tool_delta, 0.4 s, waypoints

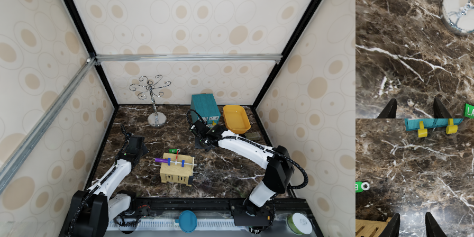R 143 734 432, 1 91 42, 100 1 -4, 33. L -216 785 430, -7 75 66, 87 -28 41, 44. Camera 883, 0 76 65, 100 -1 0

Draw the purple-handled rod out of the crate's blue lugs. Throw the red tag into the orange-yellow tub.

R480455466498483504499 L494510477500484483500
